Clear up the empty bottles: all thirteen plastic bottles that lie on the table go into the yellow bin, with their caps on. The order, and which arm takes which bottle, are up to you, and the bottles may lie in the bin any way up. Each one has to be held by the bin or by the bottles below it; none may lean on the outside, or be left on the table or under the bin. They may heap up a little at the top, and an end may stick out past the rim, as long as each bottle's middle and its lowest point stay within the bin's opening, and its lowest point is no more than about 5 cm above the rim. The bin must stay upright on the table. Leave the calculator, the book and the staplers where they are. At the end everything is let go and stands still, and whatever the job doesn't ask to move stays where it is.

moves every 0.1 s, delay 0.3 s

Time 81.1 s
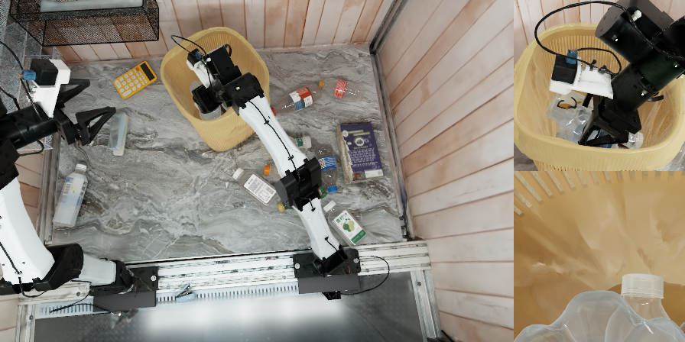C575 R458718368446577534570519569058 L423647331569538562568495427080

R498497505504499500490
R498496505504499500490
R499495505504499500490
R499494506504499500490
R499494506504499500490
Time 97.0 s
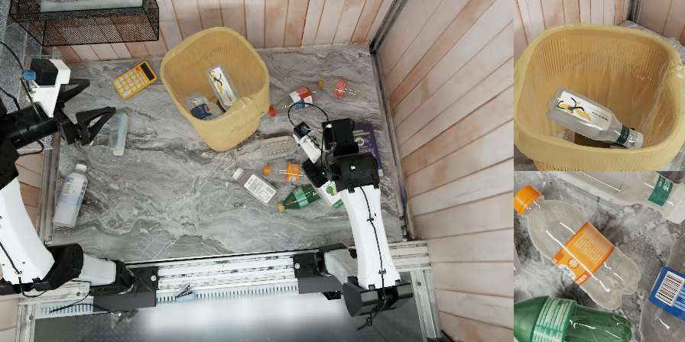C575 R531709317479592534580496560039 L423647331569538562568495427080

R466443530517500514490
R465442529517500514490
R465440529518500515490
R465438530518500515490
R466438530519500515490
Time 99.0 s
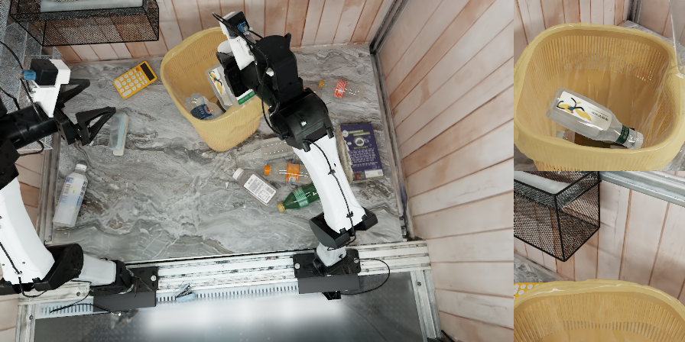C575 R479650359443533575579501561039 L423647331569538562568495427080

R479506516503499503490
R481511513501499501490
R483515511499499501490
R484521510497499499490
R485527509495498498490
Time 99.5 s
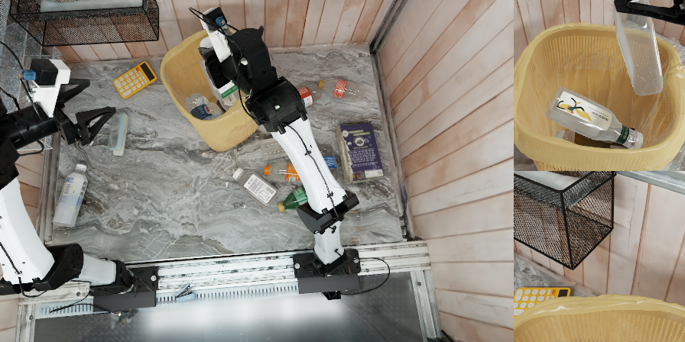C575 R469660367441536572578502562039 L423647331569538562568495427080

R485532508494498497490
R487535506492498496490
R487536504492498496490
R487538503491498495490
R487538502492498495490
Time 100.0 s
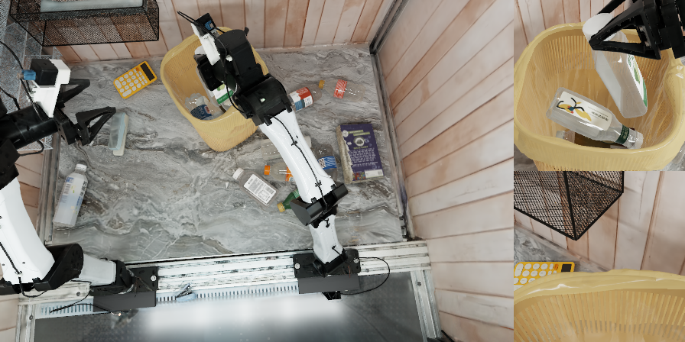C575 R465672370443545568578504563039 L423647331569538562568495427080

R488538501491498495490
R489537501492498496490
R489538501492499496490
R489538501492498496490
R488537501493498496490
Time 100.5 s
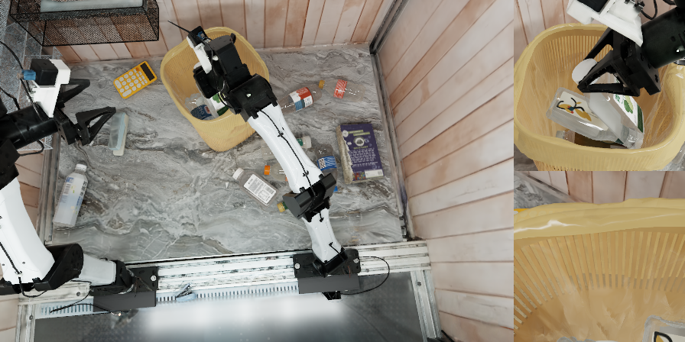C575 R461690371447560560577506563039 L423647331569538562568495427080

R490528501495498497490
R491522500496499498490
R492517500497499499490
R493516500498499499490
R493515501
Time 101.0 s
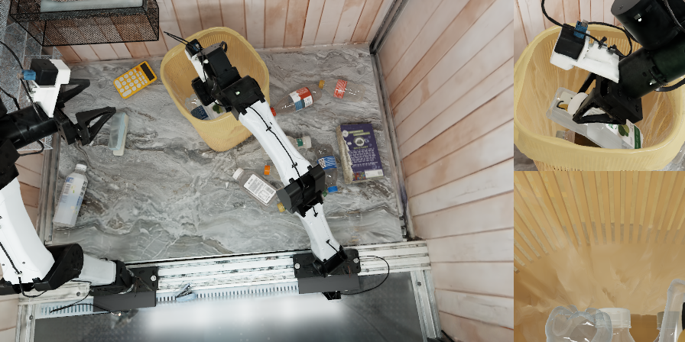C575 R459706372451570552577507563039 L423647331569538562568495427080

R494514501498499499490
R493510503
R493507503500499500490
R493504502
R494501502
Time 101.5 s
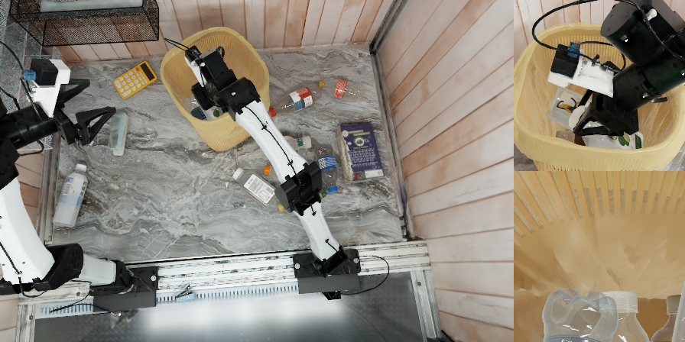C575 R458714371454575548577508563039 L423647331569538562568495427080

R494501502501499501490
R494503502
R494503503501499501490
R494502502
R493500503
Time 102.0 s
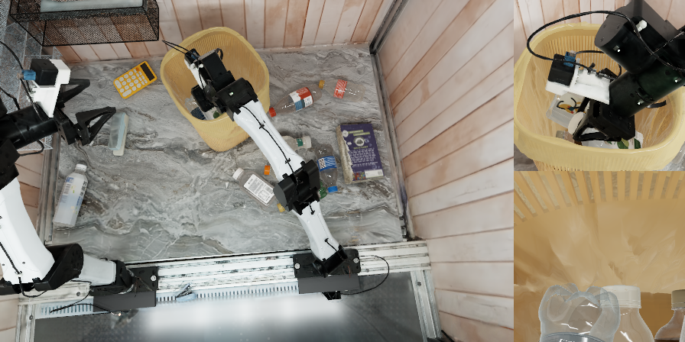C575 R458717371455576546577508563039 L423647331569538562568495427080

R494498503
R494498503
R494497503
R494497503
R494496503
R495495503
R497494502
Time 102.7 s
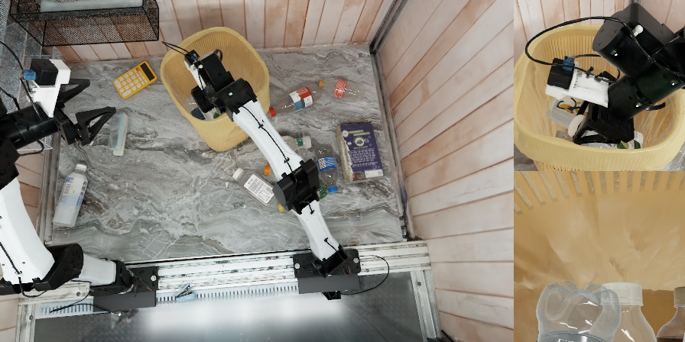C575 R458718371455577545577508563039 L423647331569538562568495427080

R498493502
R499494501
R500495500
R500496499
R500496499
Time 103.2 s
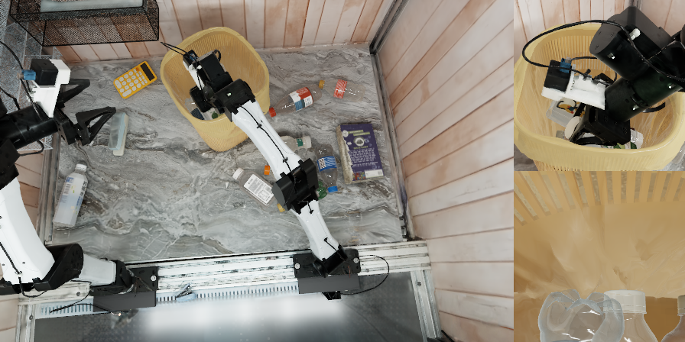C575 R456719371454576546577508564039 L423647331569538562568495427080

R500496499
R500496499
R501497499
hold
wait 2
R501499499500500499520
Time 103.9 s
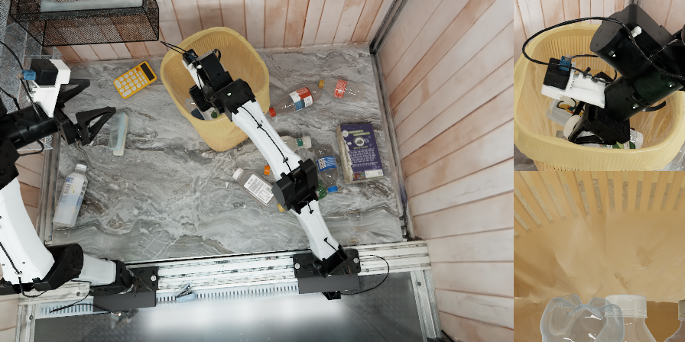C575 R456718372453575547577508564039 L423647331569538562568495427080

R501499499500500499520
R501499499499500500516
hold
hold
R501502500
R504492498500501500500
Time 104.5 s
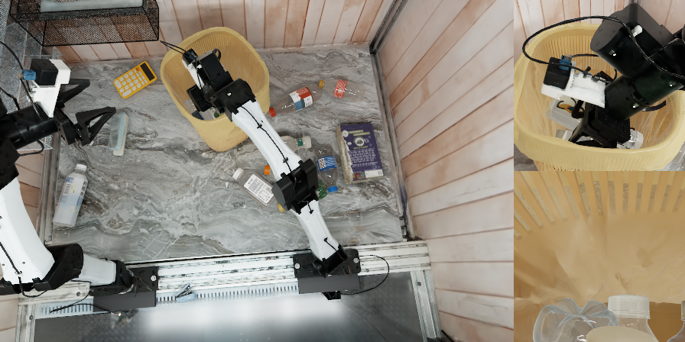C575 R456717372453575547576508564057 L423647331569538562568495427080

R507481496500501502500
R512469493500501503500
R517459490501502504500
R521453485502502504500
R526450483502503503500
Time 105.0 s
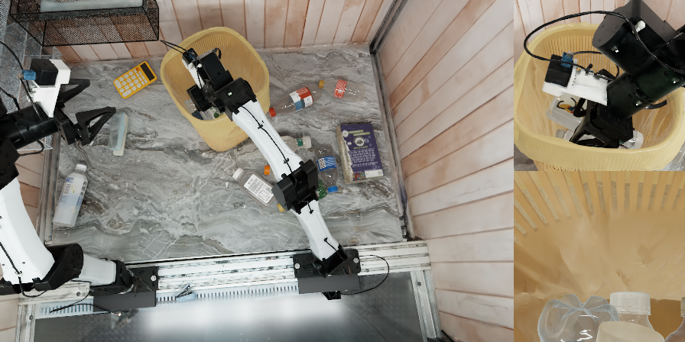C575 R456715371453575546576508564057 L423647331569538562568495427080

R528452481503503502500
R529460480502503500500
R528469476501503497500
R529476473500503494500
R530483470500502492500
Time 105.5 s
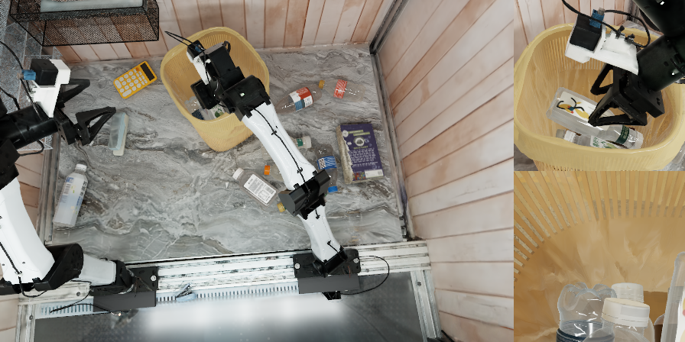C575 R462699365451572549577509564057 L423647331569538562568495427080

R531487468500502490500
R531491465501501489532
R529491464502500488532
R527496461501499487518
R526499462501498487500
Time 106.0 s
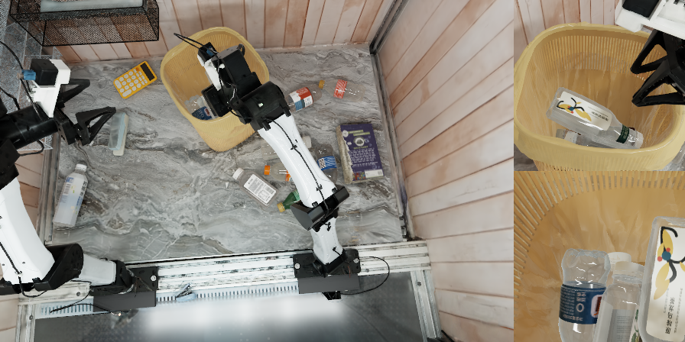C575 R472687354454573551578506562064 L423647331569538562568495427080

R525511462500498486500
R524519463498497486500
R522527466497496486500
R519530470497496486500
R518535473496496487500
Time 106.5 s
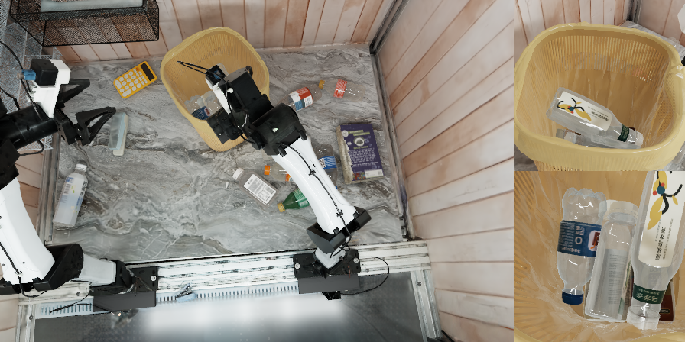C575 R481685338461578549576497565089 L423647331569538562568495427080

R516537475496496488500
R515538477495496489500
R512536479496495490500
R510536481495495490500
R510538482495495491500
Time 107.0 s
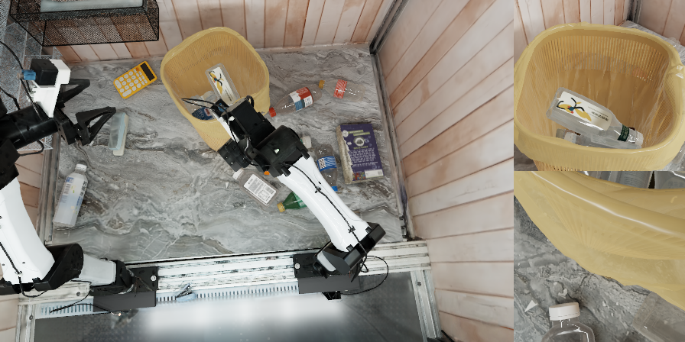C575 R487698325471587540571491570089 L423647331569538562568495427080

R509540484494496491500
R509542485493496491500
R506542488491497491500
R505542490490497492500
R504533494492498494500
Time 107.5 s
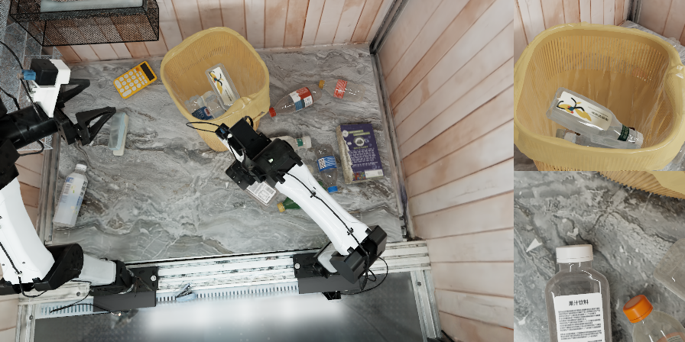C575 R491713316480594529566491575089 L423647331569538562568495427080

R503535495491498493500
R503534497491499493500
R504534497491499493500
R505530496492499494500
R506526496493499494500
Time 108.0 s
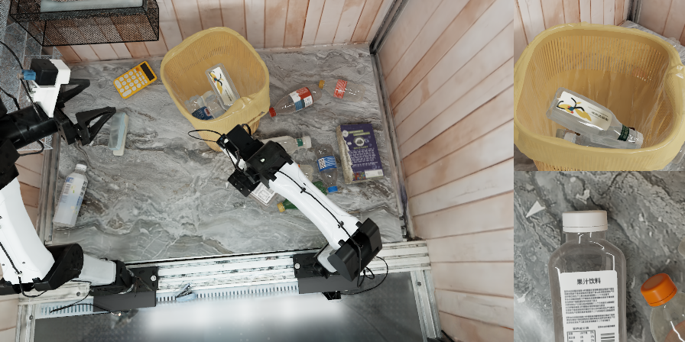C575 R493724313486597520564493576089 L423647331569538562568495427080

R506523497494500495500
R506523497494500495500
R507523497494500495500
R506520497494500495500
R507519497494500495500
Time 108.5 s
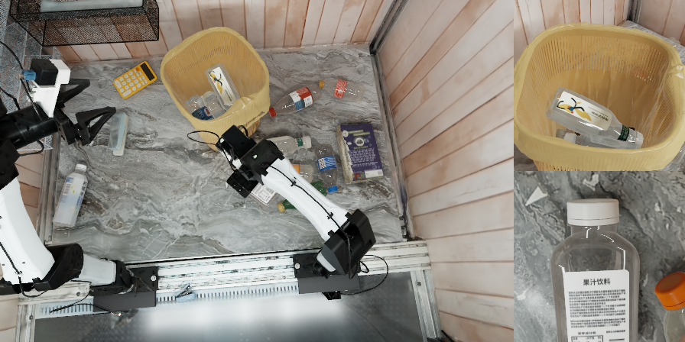C575 R492730312490599514564495577089 L423647331569538562568495427080

R507520496494500495500
R507519496494500495500
R507517496495500495500
R507515496496500495500
R507513496496500496500
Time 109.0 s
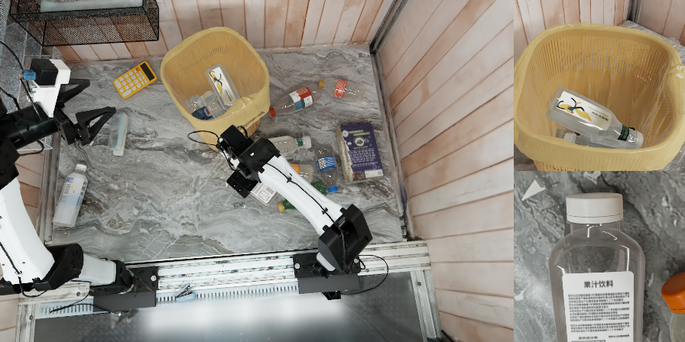C575 R492734312492599511564497577089 L423647331569538562568495427080

R508513496496500496500
R508513496496500496500
R507511497497500496500
R504506498498499498500
R502502499
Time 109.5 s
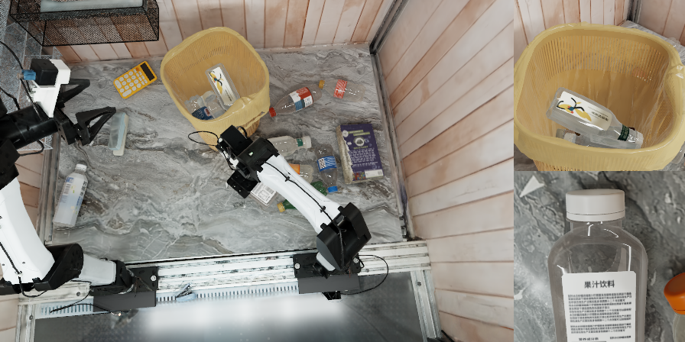C575 R493735312494599509564497577089 L423647331569538562568495427080

hold
hold
hold
hold
R496512501499498499500
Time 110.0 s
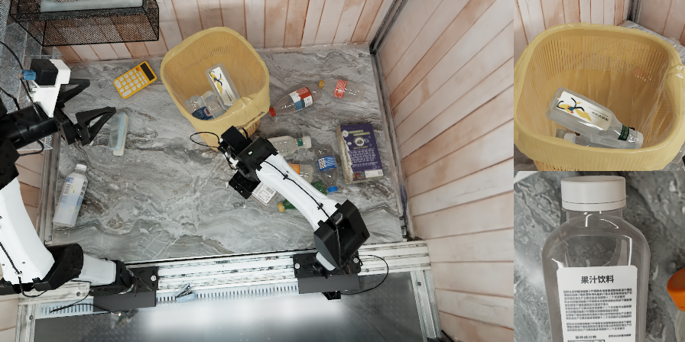C575 R494738312496600507564497577089 L423647331569538562568495427080

R491523502499495498500
R486534506499495498500
R482538511499496499500
R480535518500498502500
R480531521501499503500
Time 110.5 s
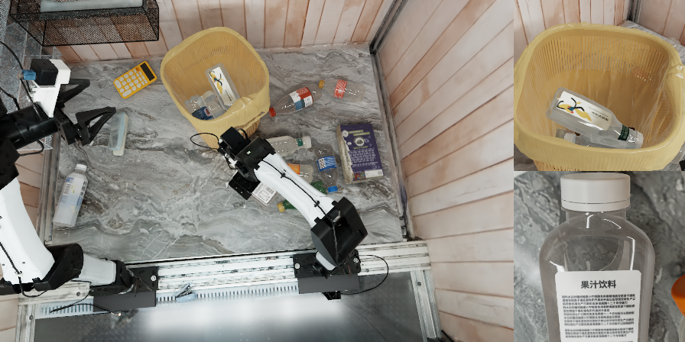C575 R494742312498600505562497578089 L423647331569538562568495427080

R483520517502500504500
R490519509501500502500
R495520504
R498520501500500500500
R499517500
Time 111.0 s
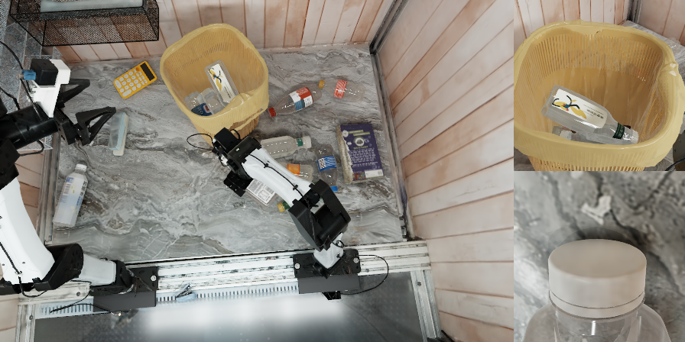C575 R489755316499600503560498580089 L423647331569538562568495427080

R498513501
R498510501500500501500
R499510500
R500510500499500500500
R501510498
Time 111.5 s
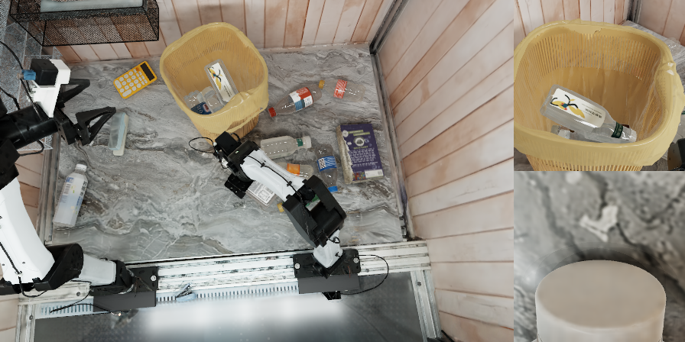C575 R489761316500600502560498580089 L423647331569538562568495427080

R500510499498500499500
R500508498
R499506499499500500460
R498502500500500500460
R498501500500500500473
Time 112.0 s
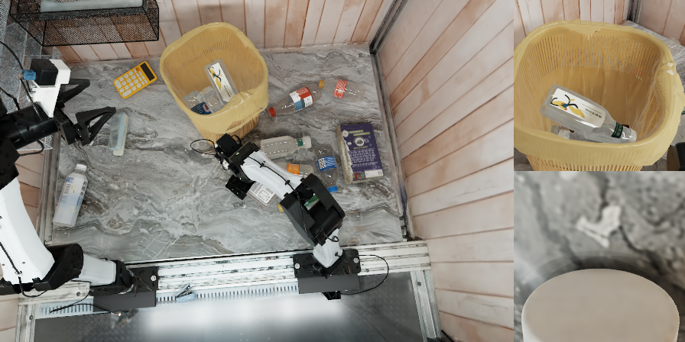C575 R490765315501600501560499580089 L423647331569538562568495427080

R498501500500500500477
R498501500500500500478
R498501500500500500478
hold
hold
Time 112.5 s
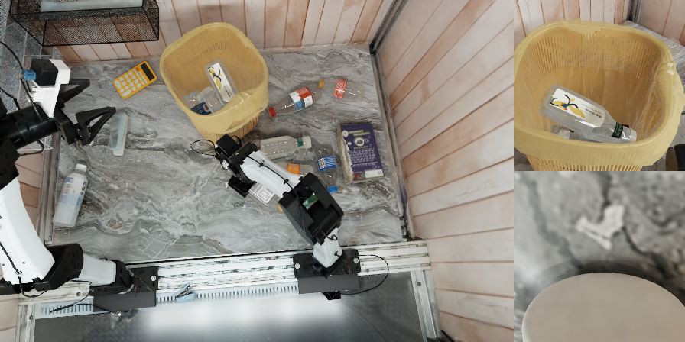C575 R490766315501600501560499580068 L423647331569538562568495427080

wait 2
R503483498498501499490
R507465495497501497490
R507446493499499498490
R506434491502497500490
R505426493508496504490
R501421498512496507490
R499422500515495509490
R498426502516496509490
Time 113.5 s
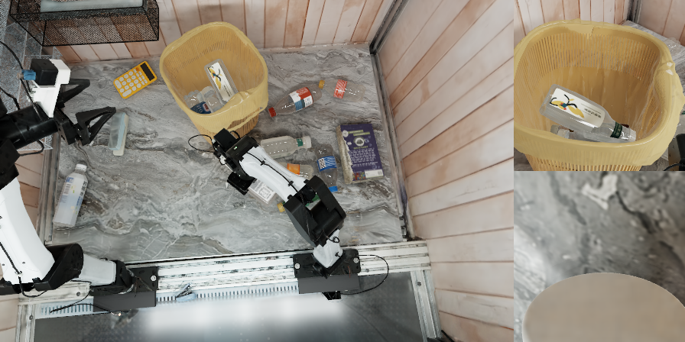C575 R491755315502600499560499580068 L423647331569538562568495427080

R499428504517497510490
R498427506517497511490
R498426509518498512490
R497425510519499514490
R497426512519500514490
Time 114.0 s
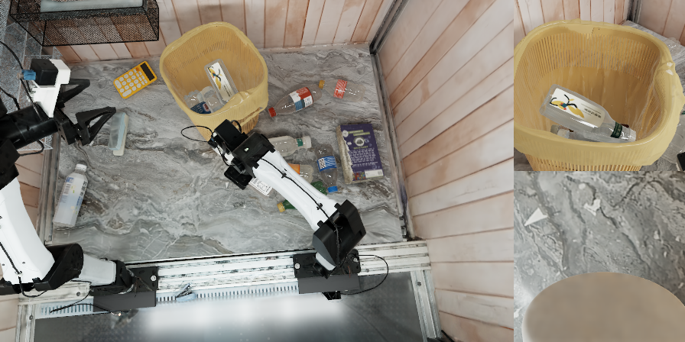C575 R488729316489598515558494581068 L423647331569538562568495427080

R497426513519501515490
R497425516519502516490
R497425516519502516490
R497423518519503517490
R497423520519503518490
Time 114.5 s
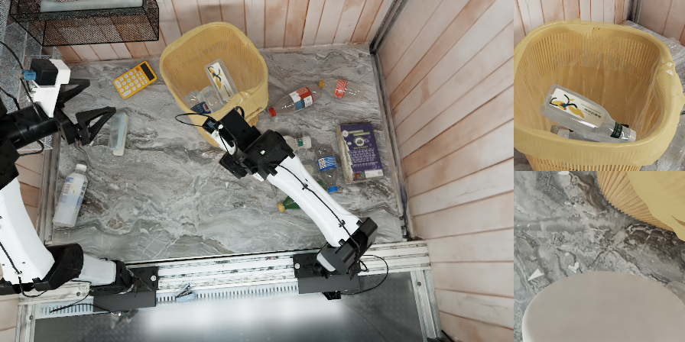C575 R483703322471589535560488579068 L423647331569538562568495427080

R495427522518503519490
R492432525517503519490
R486436530517503520490
R482435533518503521490
R481436535518503522490
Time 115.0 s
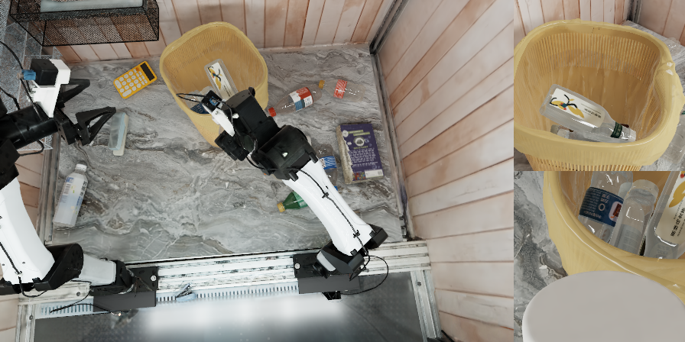C575 R482680329458574552565485574068 L423647331569538562568495427080

R481436538518503523490
R482442538517502523490
R481447537516501522490
R480458536514500520490
R479465536513500519490
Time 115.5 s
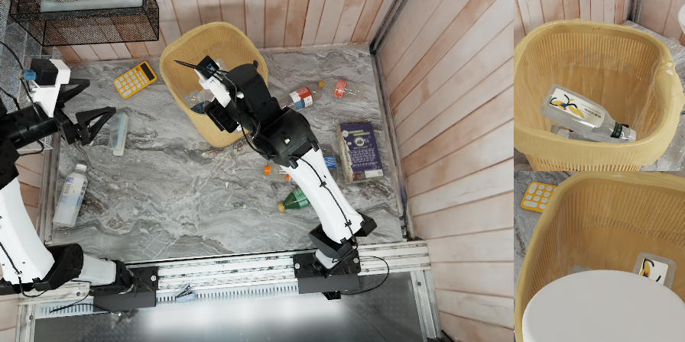C575 R475664343447556564570486570068 L423647331569538562568495427080

R481478534509499516490
R482486532507499513490
R484495527504498511490
R486500523502497509490
R489505517500497507490
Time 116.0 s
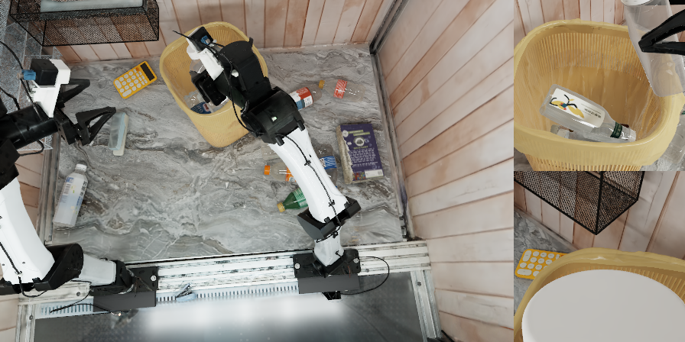C575 R467662358441543568573492568068 L423647331569538562568495427080

R489512516497497505490
R490517513495497504490
R491521511494497503490
R493522508493497502490
R494523506492497502490
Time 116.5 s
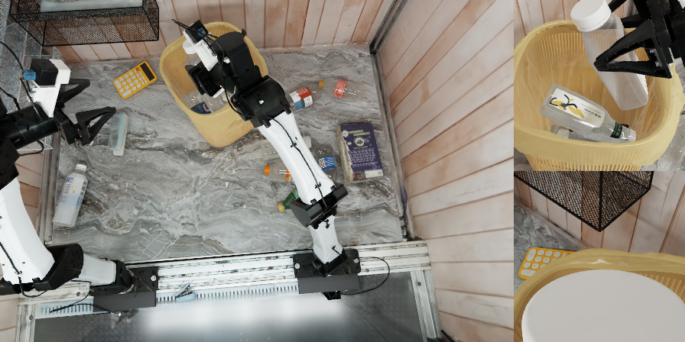C575 R462673367438547563571498570068 L423647331569538562568495427080

R494528505491497501490
R494531505490498500490
R495531503490498500490
R495530503490499500490
R497516501494499501490
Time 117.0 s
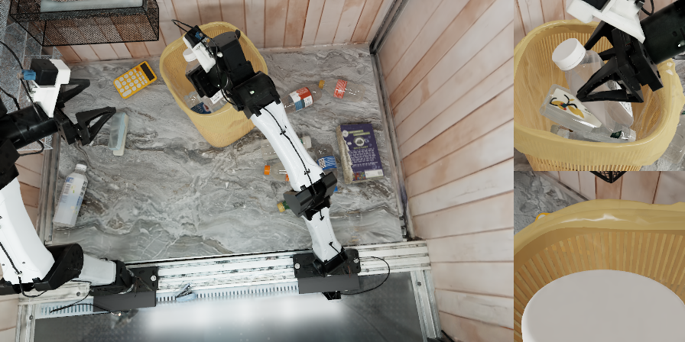C575 R459689371438557554569506573068 L423647331569538562568495427080

R497512502495500502490
R497507502497500502490
R496507502497500502490
R497506502498500502490
R497505502498500502490
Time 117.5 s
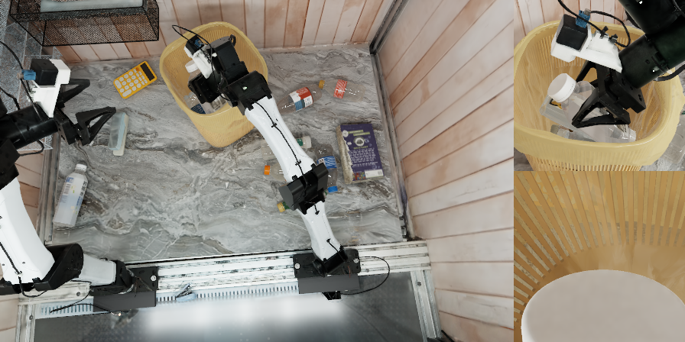C575 R458703372440566545568513572068 L423647331569538562568495427080

R498501502
R497500502499500502490
R497502503
R497497503
R498494502500501503490
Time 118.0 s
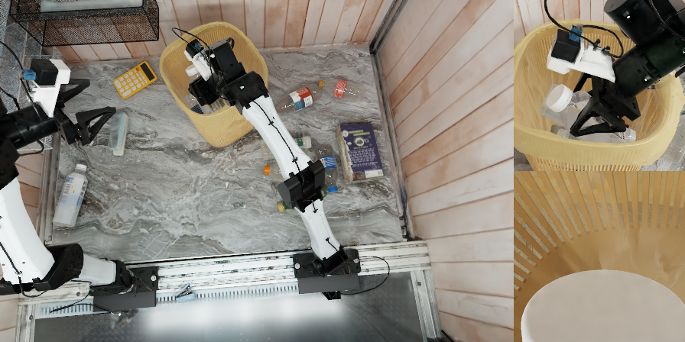C575 R457709372440569542568515572068 L423647331569538562568495427080

R497494502
R497495502
R497494502
R498493502
R497491502502500503490
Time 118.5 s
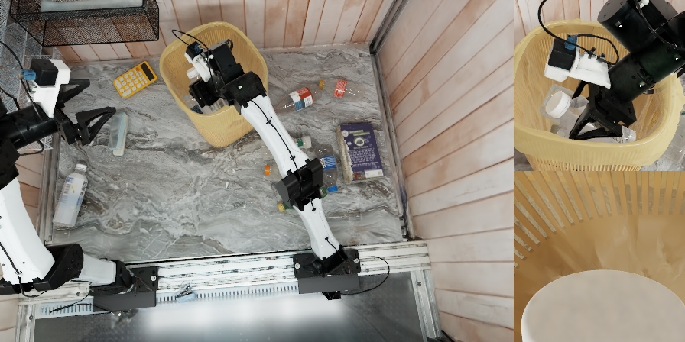C575 R457712372441570540568517571068 L423647331569538562568495427080

R497489502502500503490
R497488502502500503490
R497488502502500503490
R498489501502500503490
R499492500
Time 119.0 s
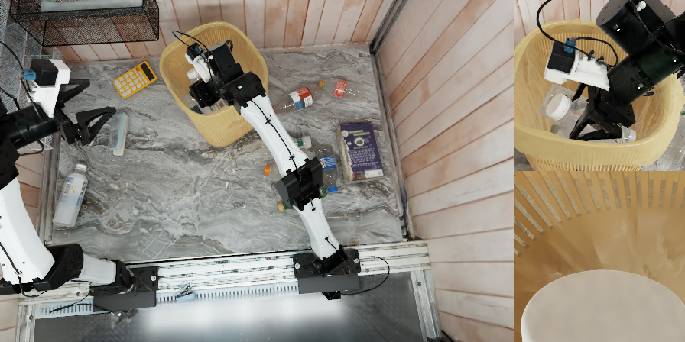C575 R457713372442571540569517571068 L423647331569538562568495427080

R499493501
R499494501
R500494501
R500494501
R501495500
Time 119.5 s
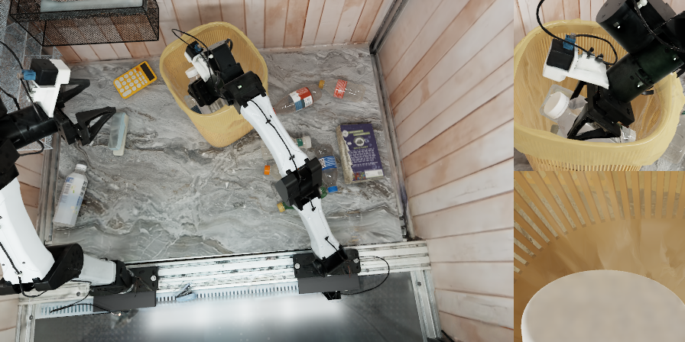C575 R456712373440570540568518571068 L423647331569538562568495427080

R501495500
R501496499
R501496499
R501496499
R501496499
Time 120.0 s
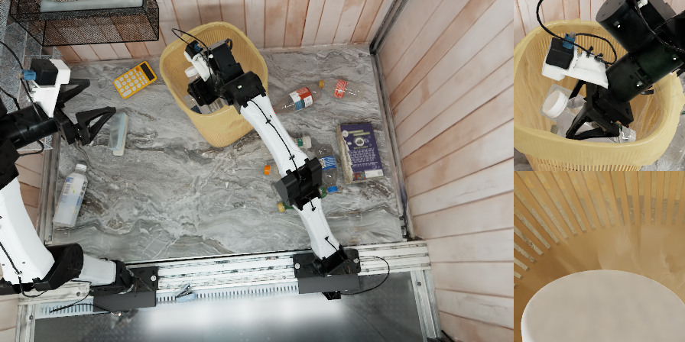C575 R456712373440569540568518571068 L423647331569538562568495427080

R501496499
R501496499
R501497499
R501497499
R501497499
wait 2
R501503500
R501503500
R500502500
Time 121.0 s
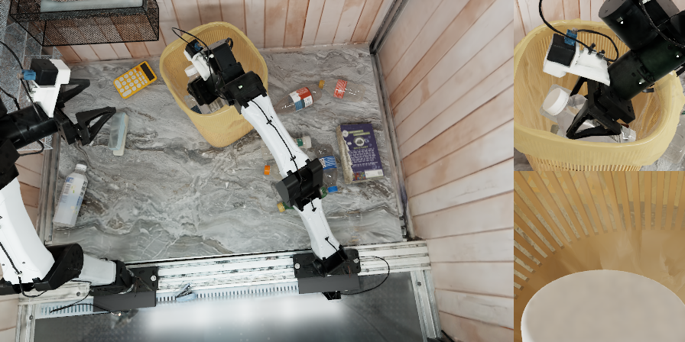C575 R456710373439568541568518571068 L423647331569538562568495427080

hold
hold
hold
R500501500500500500521
R500501500500500500521
R500501500500500500517
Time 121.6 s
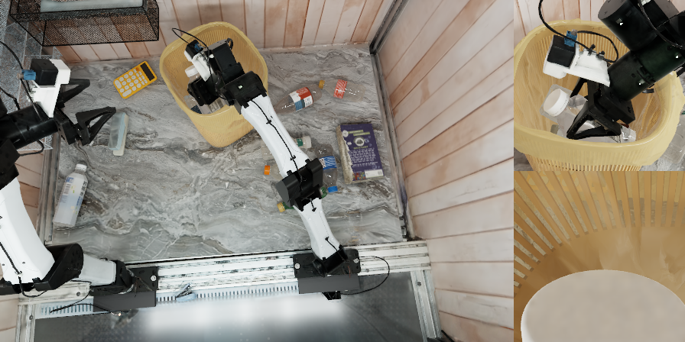C575 R456711373440569541568518571068 L423647331569538562568495427080

hold
hold
hold
R504488499501500501500
R509476498502501503500
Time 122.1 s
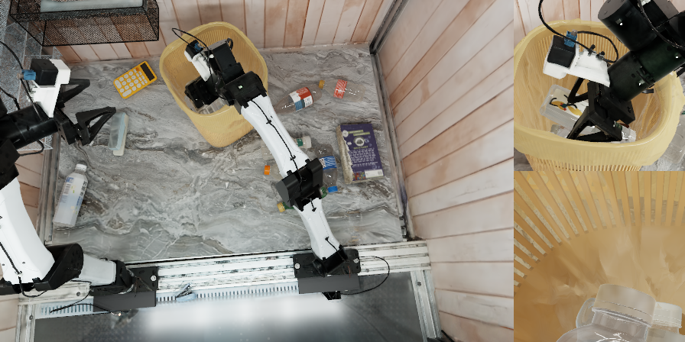C575 R456711373440569541568518571087 L423647331569538562568495427080

R516464495504501503500
R521455492505501503500
R525455488506500501500
R526462485505499498500
R527474481505496494500
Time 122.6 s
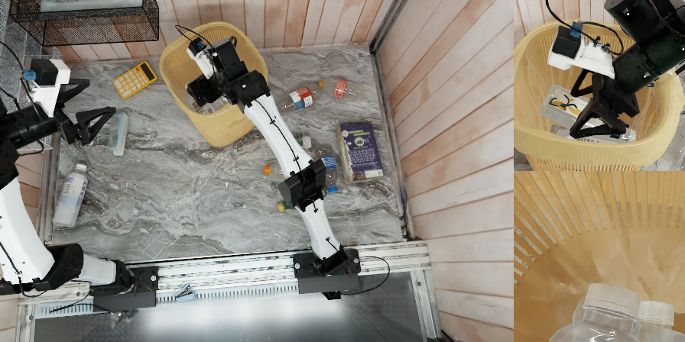C575 R459706373439567543569518570087 L423647331569538562568495427080

R528483478504495491500
R530490475503494489463
R531492473503493487463
R533496472504492486480
R534500471504492485500
